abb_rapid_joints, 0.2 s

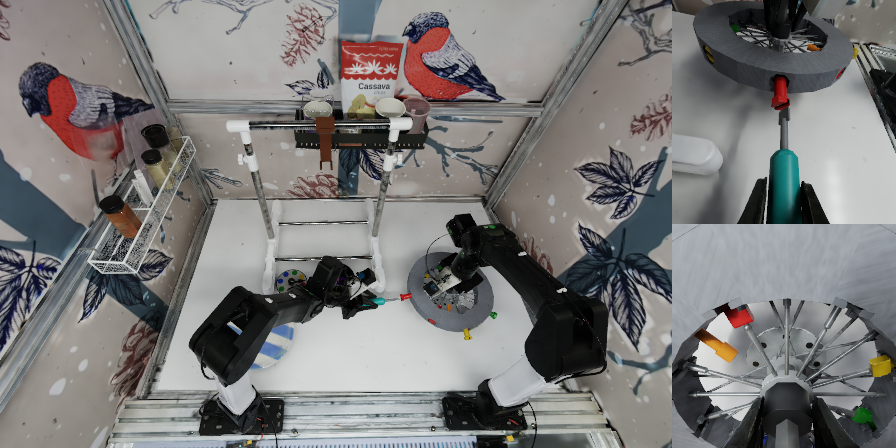R joints 10 95 79 -72 1 -111, 298 -260 131, 2 0 -100, 86 51 2, 32. L joints -37 100 46 17 45 19, 264 -35 102, 4 -90 -44, -98 -12 15, 21. Camera -93 87 894, 63 -2 -77, -1 -100 1
T_ROB_R: MoveAbsJ [9.6,95.2,78.8,-72.3,0.7,-111.5], vmax, fine, tool0;
T_ROB_R: g_MoveTo 32.1;
T_ROB_L: MoveAbsJ [-36.8,100.0,46.0,16.7,44.6,19.2], vmax, fine, tool0;
T_ROB_L: g_MoveTo 20.7;

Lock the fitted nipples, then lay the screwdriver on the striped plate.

T_ROB_R: MoveAbsJ [10.5,95.2,78.8,-72.3,0.8,-110.9], vmax, fine, tool0;
T_ROB_R: g_MoveTo 0.0;
T_ROB_L: g_MoveTo 0.0;
